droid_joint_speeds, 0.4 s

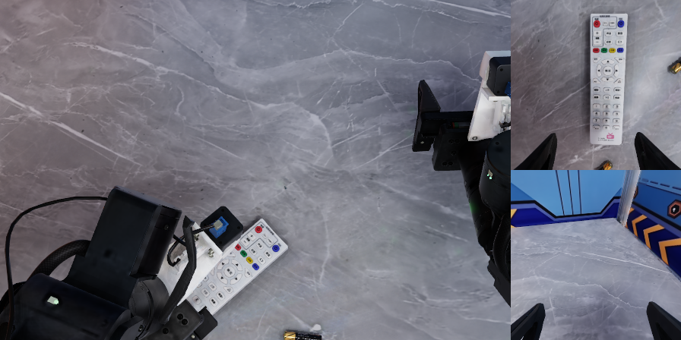R joints 5 90 19 50 23 5, 374 -335 98, 90 -30 -33, -30 -95 5, 93. L joints -40 98 69 -45 6 25, 266 53 84, 15 -25 -96, -91 -40 -4, 76. Camera 150 -3 768, 30 -10 -95, -32 -95 0

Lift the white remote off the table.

[0.00, 0.00, 0.00, 0.00, 0.00, 0.00, 0.00, 0.00, 0.01, 0.01, -0.01, 0.01, 0.00, 0.19]
